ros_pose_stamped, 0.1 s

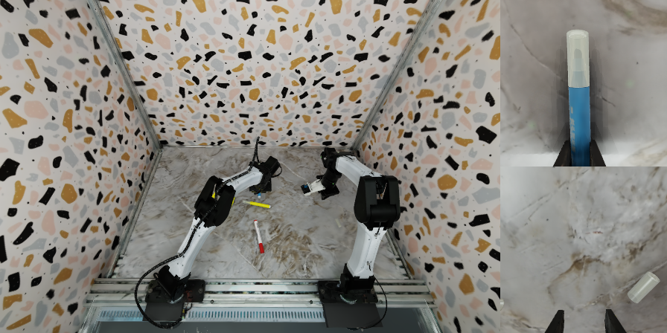R 382 -290 63, -1 0 -100, 98 17 -1, 33. L 443 -4 17, 34 0 -94, 0 -100 0, 14. Camera -133 53 875, 64 -1 -77, 0 -100 1
right_pose: {position: {x: 0.3817, y: -0.2899, z: 0.0634}, orientation: {x: -0.642, y: -0.766, z: 0.002, w: 0.004}}
right_gripper: {position: 0.0327}
left_pose: {position: {x: 0.4434, y: -0.0038, z: 0.0169}, orientation: {x: -0.985, y: 0.001, z: -0.172, w: 0.001}}
left_gripper: {position: 0.0139}

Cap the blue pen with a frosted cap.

right_pose: {position: {x: 0.3819, y: -0.2888, z: 0.0636}, orientation: {x: -0.643, y: -0.766, z: -0.002, w: 0.004}}
right_gripper: {position: 0.0333}
left_gripper: {position: 0.0000}
